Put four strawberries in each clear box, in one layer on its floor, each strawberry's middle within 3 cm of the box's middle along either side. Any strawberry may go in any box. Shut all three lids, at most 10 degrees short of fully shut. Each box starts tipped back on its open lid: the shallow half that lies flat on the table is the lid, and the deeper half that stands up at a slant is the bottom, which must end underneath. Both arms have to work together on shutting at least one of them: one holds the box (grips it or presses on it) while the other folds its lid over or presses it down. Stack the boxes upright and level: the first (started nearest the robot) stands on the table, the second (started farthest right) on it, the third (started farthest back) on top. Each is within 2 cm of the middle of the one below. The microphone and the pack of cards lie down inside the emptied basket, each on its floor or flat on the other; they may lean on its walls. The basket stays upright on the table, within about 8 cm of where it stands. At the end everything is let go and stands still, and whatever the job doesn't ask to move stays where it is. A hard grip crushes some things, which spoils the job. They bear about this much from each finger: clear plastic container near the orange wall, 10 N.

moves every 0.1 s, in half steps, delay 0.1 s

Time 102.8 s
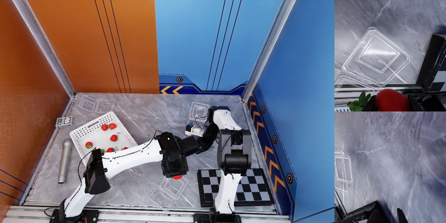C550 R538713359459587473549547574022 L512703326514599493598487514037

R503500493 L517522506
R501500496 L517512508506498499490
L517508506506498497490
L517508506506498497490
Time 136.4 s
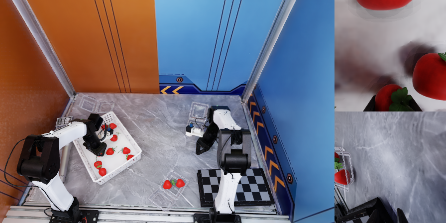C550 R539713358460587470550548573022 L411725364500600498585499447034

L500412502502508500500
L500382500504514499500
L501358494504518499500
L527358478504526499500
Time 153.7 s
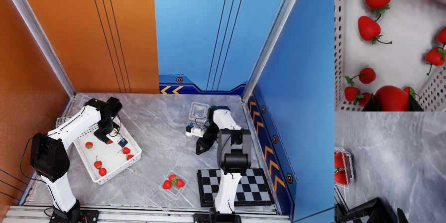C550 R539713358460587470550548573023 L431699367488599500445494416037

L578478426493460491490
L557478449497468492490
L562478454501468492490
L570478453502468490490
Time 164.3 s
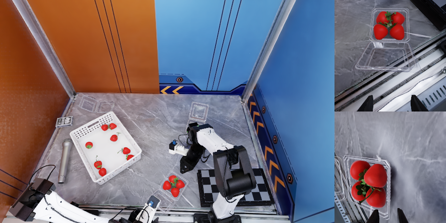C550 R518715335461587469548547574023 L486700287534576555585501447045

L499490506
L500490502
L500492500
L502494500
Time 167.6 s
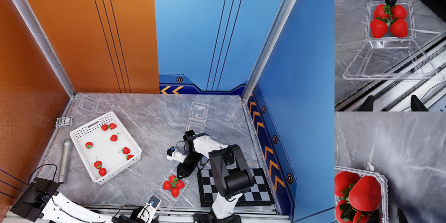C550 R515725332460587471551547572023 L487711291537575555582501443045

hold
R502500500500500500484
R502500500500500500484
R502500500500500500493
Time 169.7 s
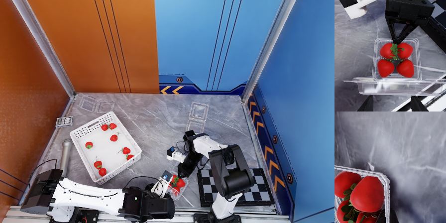C550 R515725332460587471551548572005 L498703311533576556584503445045

L543490528499504494500
L539490520499504492500
L539492515499504490500
L532494513499504492500
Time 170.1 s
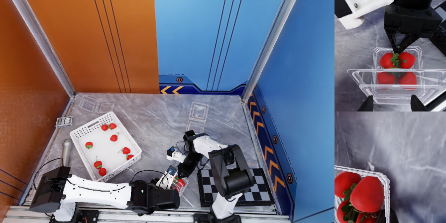C550 R515725332460587471551548572005 L501705317533577555583504445045

L530494514501504492500
L530492512501504492500
L532490511501504490500
L532490511499502490500
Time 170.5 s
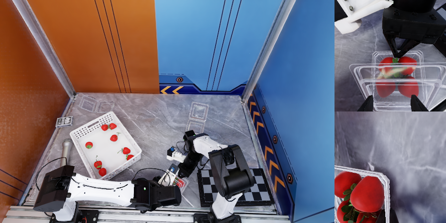C550 R515725332460587471551548572005 L503707319533577555583505444045

L529490508499502490500
L527486504499502490500
L522484501501502490500
L522484499501502492500
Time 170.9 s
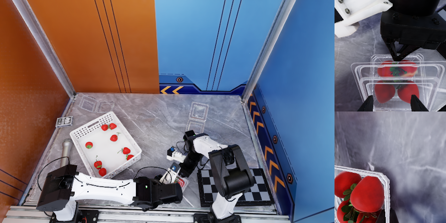C550 R515725332460587471551548572005 L504708321533577555583504444045

L520484499501502492500
L518484499501500492500
L516486500499500492500
L512490498
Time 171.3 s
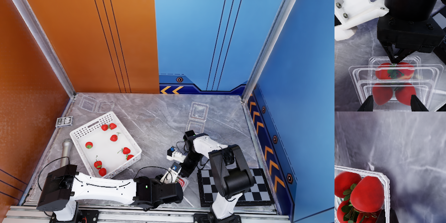C550 R515725332460587471551548572005 L506706321535576555582503444045

L506494499
hold
hold
hold
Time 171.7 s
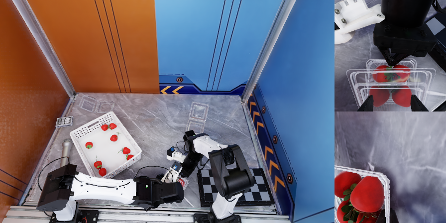C550 R515725332460587471551548572005 L507705321536576554582501443045

R500500500500500500518
R500500500500500500518
R498498500502500500511
R498498502
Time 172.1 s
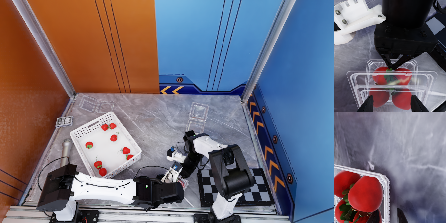C550 R515725331460587470551548572022 L507706321537576554582501443045

R499498504
R499498504
R499498504
R499498504
R503488508
R508478511
R515468518 L505514509
R520460527 L513526520
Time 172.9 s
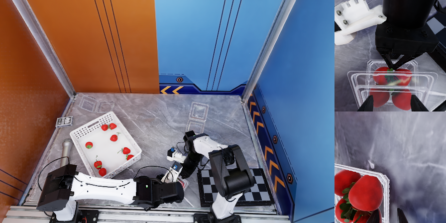C550 R516725331460587470551548571022 L507705321537576554582501443045

R530454538 L518536526
R534454537 L520538523
R533458532 L520530515
R522476513496494501500 L515516508
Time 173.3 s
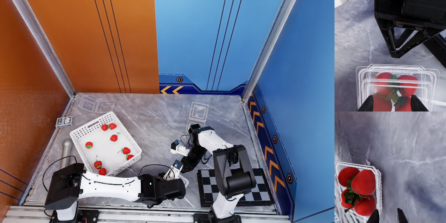C550 R520718338459588474552546572022 L508711325535576555584501445045

R519484505492494499500 L513516504
R517488504492494499500 L511518504
R518486512494496501500 L509524505
R516486514 L505526505
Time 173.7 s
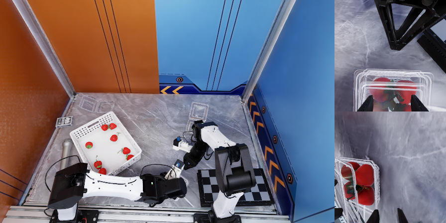C550 R523715340460587473551546572022 L510712326536576554583500445045

R514488510 L503524504
R509494505 L501524504
R507496503 L498528502
R504500501 L496534501503504504500
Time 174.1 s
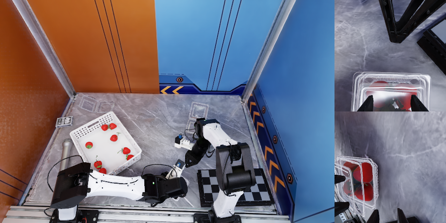C550 R524713342459587472551547572022 L512714327537575555583499445045

R505500503 L494534499501504506500
R503500504 L492532497501504508500
R503500504 L490530498501504508500
L490526498501502508500
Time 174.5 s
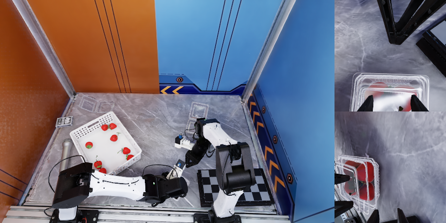C550 R524713342459587471550547572022 L512715327538574555583498444045

L488526498501502508500
L488526498499502508500
L488524498499502508500
L490518498501502506500
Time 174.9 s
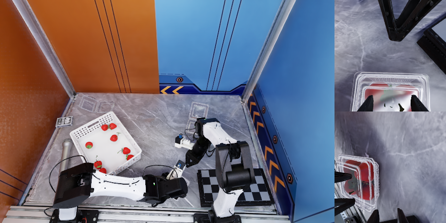C550 R525713342459587471550548572022 L512717327537575555583500444045

L496504499
L496502499
L496502499
L494502499
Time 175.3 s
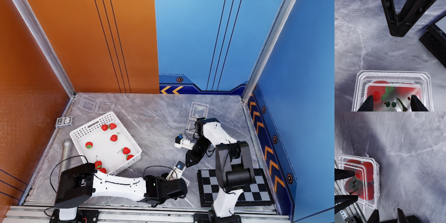C550 R525713342460587470550548572022 L512718327537575555583500444045

L494502499
L493502497
R507484505 L491482495498500502507
R516468512 L491464491498500502507
R523448519506512501500 L490442489498504502505
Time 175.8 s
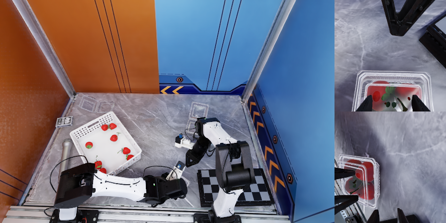C550 R525712343459587471550548572022 L511717327537575555582501443049

R527438518508522501500 L494420487498508500500
R532446524510530502500 L496394486500516498500
R532450538515534504500 L502370488501524494500
R521464533513528504500 L507384491501520492500
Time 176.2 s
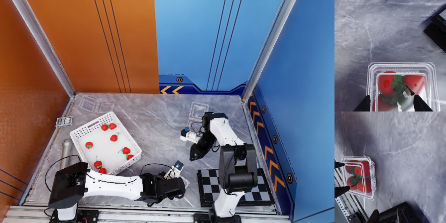C550 R531705347457588479557545569022 L507713325533579552580506440052

R521476545513530506500 L498406502501526492500
R523482561517534508500 L488432512499530496500
R522482566519532507500 L484448514500528498500
R526484577521534507500 L478452515502534498500
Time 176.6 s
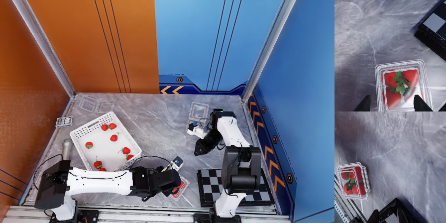C550 R536703353454588489567543561022 L504703326538579547572507431052

R526488583522536509500 L474458516502540498500
R524492577520532509500 L476460518501538496500
R529496585522536509500 L479456523501542494500
R530494591522536509500 L479456523503546493500
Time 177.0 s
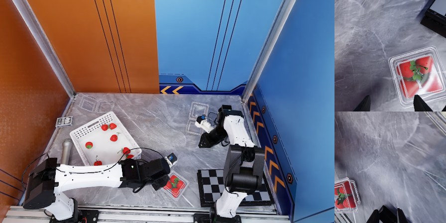C550 R542702363452588504576539552022 L497703330539583540560509421052

R527490585522532509500 L483458519503542492500
R532490590524534509500 L479458521503544492500
R534488592524538509500 L477458522503548493500
R529488585521534507500 L479462519503544493500
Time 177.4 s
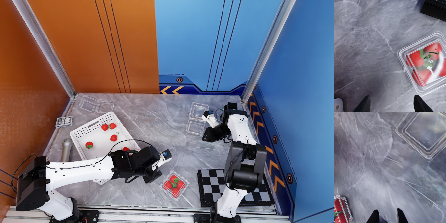C550 R547703372452586517583538541022 L490702335543585530545509411052

R532486594525536506500 L472464518503546495500
R537486600525538508500 L470466515503552495500
R533486590525534506500 L474466514503546495500
R538484595525536506500 L470464517503548495500
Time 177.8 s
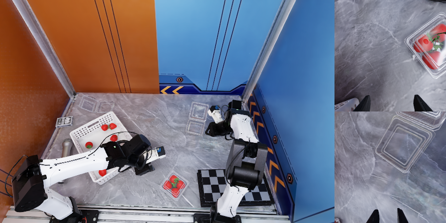C550 R553703382455584530588537529022 L482702340545587521528509404052

R539480599527536506500 L470464517503552495500
R536480594527534506500 L476460518505546493500
R543482599527536504500 L477456522507548493500
R545482602529540504500 L475460524505552495500
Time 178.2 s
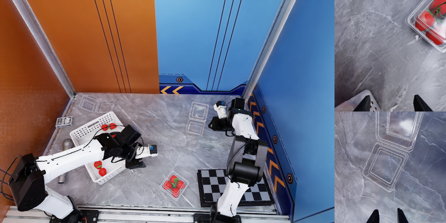C550 R558704393459580543591538517022 L474702344544589511509508401052

R542482593527536502500 L479466521503546495500
R535492598527532502500 L471472524502548498500
R530500605524530500500 L463476522502554500500
R521498590522524501500 L474472518501544496500
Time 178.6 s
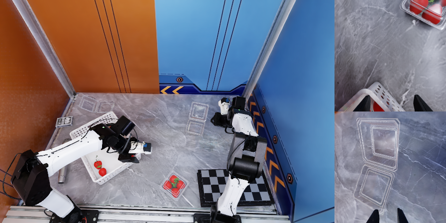C550 R563705403465577553592539505022 L467701348543590502488507401052

R508506582520516499500 L467474521502548498500
R493510576518510497500 L461474522502554498500
R488500567518506497500 L448476532500560500500
R489492550518504497500 L440478533500562502500
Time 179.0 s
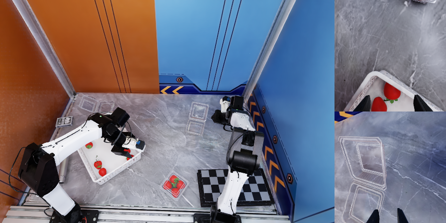C550 R565711411469576557592539498022 L459700354539592493468507406052

R495480535516504498500 L449488522499564504500
R501474532518502497500 L457496510499564504500
R498476529516502498500 L474518500498548502500
R498476529516502498500 L485530494500530500500
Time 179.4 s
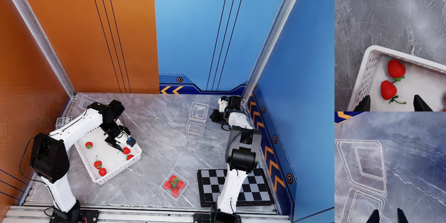C550 R564712413469575558592539498022 L451701360532593482443504418052

R498478525514502498500 L493534495500516498500
R497482519510500499500 L500524498501508496500
R498488512506500499500 L507518507503504495500
R499492506 L511516508503500495500
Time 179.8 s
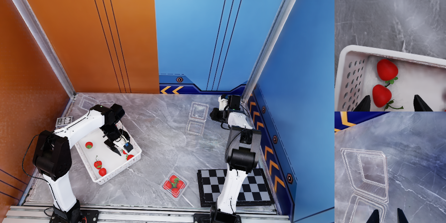C550 R564710416470573562592538499022 L448707358529593478435502424052

R501494504 L511516506
L513516504
L513514504
L515512506
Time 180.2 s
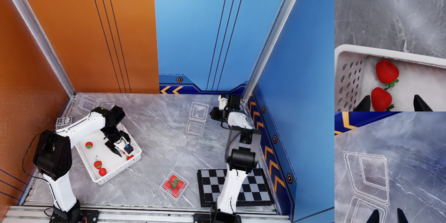C550 R564709417471572563592538500022 L448711358529593478434503425052

L515512504
R499502496 L515510504
R499502496 L514504502
R499502496 L512500502
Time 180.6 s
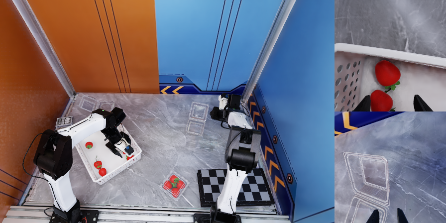C550 R564709417471572563592538500022 L449713358529593479434503425052

R499502496 L512496502
R499502496 L512496502
R499502496 L512494500
R500502498 L510494501
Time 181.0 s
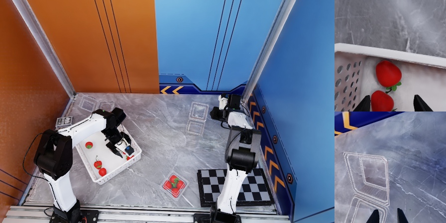C550 R564709417471572563592538500022 L449714358529593479434504425052

R500502498 L510494501
L508494503
L507494503
L507494503
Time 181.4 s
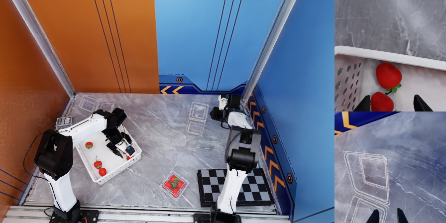C550 R564709417470572563592538500023 L449714358529593479435503424052

L507494503
L504494501
L504496501
hold
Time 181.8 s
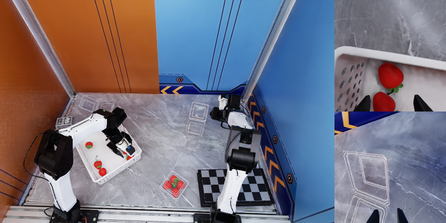C550 R564709417470572563592538499023 L450713358530593479435504424052

hold
hold
hold
R495508519500498500500
R491516536500496500500
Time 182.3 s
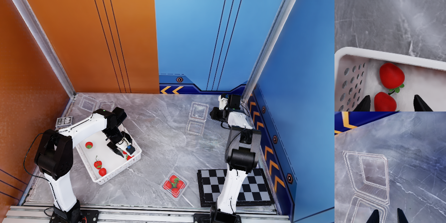C550 R564709417470572563592538500023 L450713359531593479435504424052

R485528551500494500500
R483542547496494501500
R483544537494494501500
R486536528494496501500
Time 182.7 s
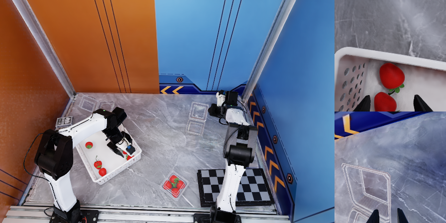C550 R563711425469571563593538502023 L450713358531593479435504424052

R492524517
R494522513
R493526509
R491530509
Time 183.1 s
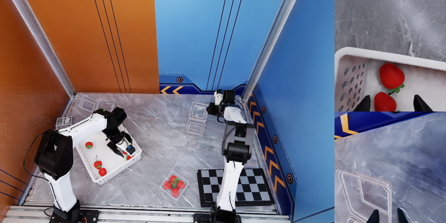C550 R561713429468571562592538504023 L450713358531593479435504424052

R491532509
R492530511
R494526513
R496522513
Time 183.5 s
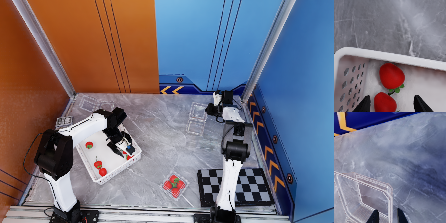C550 R560716430468572561592538504023 L450713358531593479435504424052

R499518510
R501514508
R501512506
R501512506
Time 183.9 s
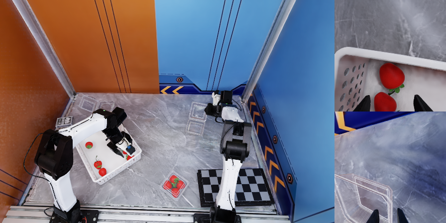C550 R560717430468573561592538504023 L450713358531593479435504424052

R501512506
R501510504
R501506504
hold
hold
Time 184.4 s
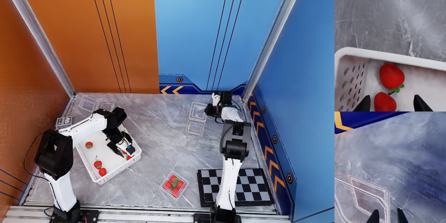C550 R560719431468573561592538503023 L450713358531593479435504424052

hold
hold
hold
hold
R500502498500500500484
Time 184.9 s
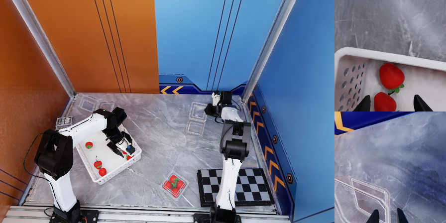C550 R560719431468572561592538503023 L450713358531593479435504424052

R500500498500500500484
R500502498500500500492
hold
hold
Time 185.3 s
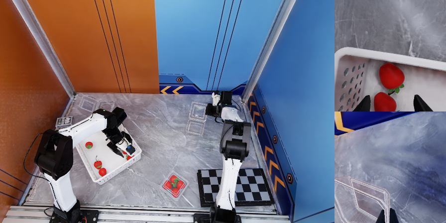C550 R560718431468572562592538503005 L450713358531593479435504424052

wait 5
R492484485494502503500
R484466474488504504500
R469456452483508507500
R455448430477512509500
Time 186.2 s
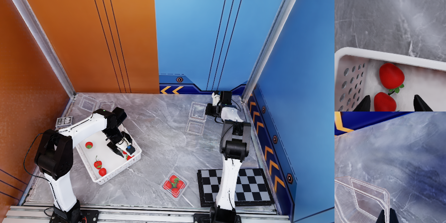C550 R559719430468573560592539501005 L450713358531593479435504424052

R458442433481512509500
R458446433485514508500
R462460431487516508500
R458478419483516509500
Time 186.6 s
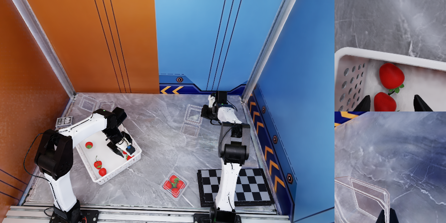C550 R551715420468578554590542493005 L450713358531593479435504424052

R469476444489512508500
R468472448491514507500
R468470444491514507500
R457472429489516508500
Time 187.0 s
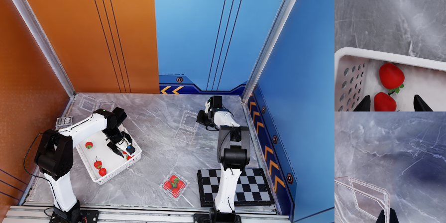C550 R545717409468582548588544484005 L450713358531593479435504424052

R467466452495512507500
R467468452495514507500
R468472448493516507500
R460480431489516508500
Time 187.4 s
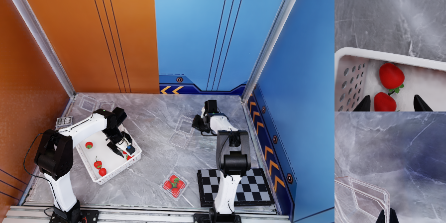C550 R538717400467584544586545477005 L450713358531593479435504424052

R467474452493512507500
R467474452493512507500
R468478446493514507500
R459484429489516508500
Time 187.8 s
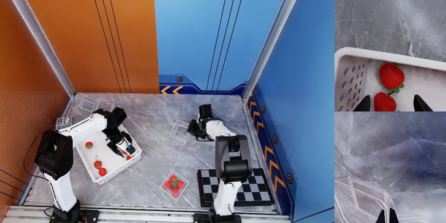C550 R531717391467586540583546470005 L450713358531593479435504424052

R466478448493512507500
R467476454493514507500
R468480448491516507500
R459486429489516508500
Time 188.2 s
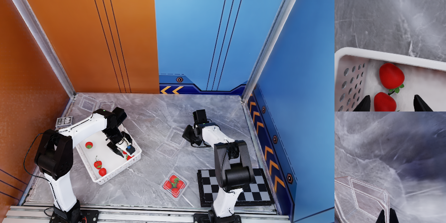C550 R525718381466587536581547464005 L450713358531593479435504424052

R468484446493512505500
R468484448493514505500
R468486446491516505500
R460490431487516508500
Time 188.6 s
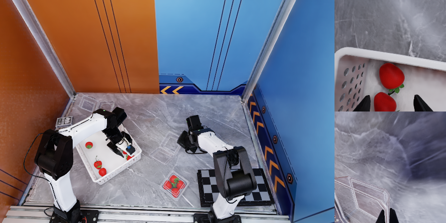C550 R518718371465588532578546458005 L450713358531593479435504424052

R470486450491514507500
R475496453491516505500
R474508449489516506500
R472512449491514505500
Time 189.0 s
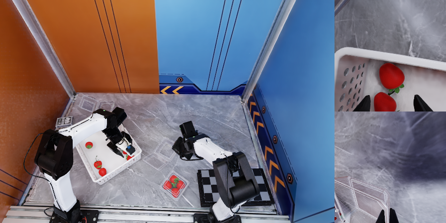C550 R511720362463589528575546451005 L450713358531593479435504424052

R481522470497512505500
R493528495503510504500
R501516508507508503500 L504520497
R501506510504506501500 L510534497
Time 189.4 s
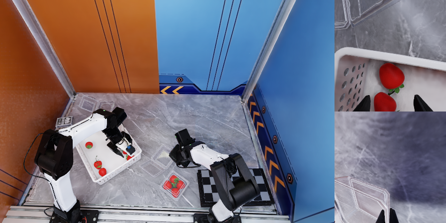C550 R508725355463589525572545447005 L450713358531593479435504424052

R501500508 L512546496
R503500506 L514546496
R505500503 L512538500
R504500501 L510530502
